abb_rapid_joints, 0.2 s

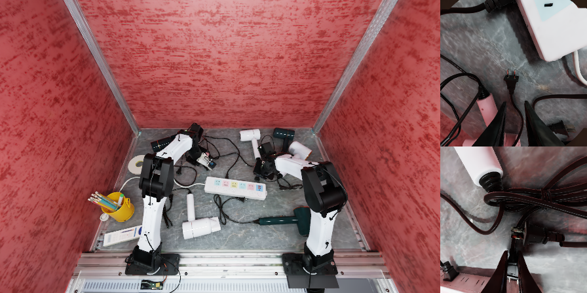R joints 18 116 73 -30 -4 40, 403 -161 17, 27 15 -95, -33 -92 -23, 16. L joints -16 132 110 -59 10 110, 453 142 51, 9 -20 -98, -79 58 -19, 31. Camera -90 44 877, 62 0 -78, 0 -100 0
T_ROB_R: MoveAbsJ [18.1,115.6,73.0,-29.6,-4.2,40.5], vmax, fine, tool0;
T_ROB_R: g_MoveTo 15.6;
T_ROB_L: MoveAbsJ [-15.8,132.3,109.6,-59.0,10.0,110.0], vmax, fine, tool0;
T_ROB_L: g_MoveTo 30.6;

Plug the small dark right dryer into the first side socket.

T_ROB_R: MoveAbsJ [18.8,113.6,76.3,-34.7,-3.7,41.1], vmax, fine, tool0;
T_ROB_R: g_MoveTo 0.0;
T_ROB_L: MoveAbsJ [-18.9,121.6,96.6,-50.2,5.5,103.3], vmax, fine, tool0;
T_ROB_L: g_MoveTo 31.9;
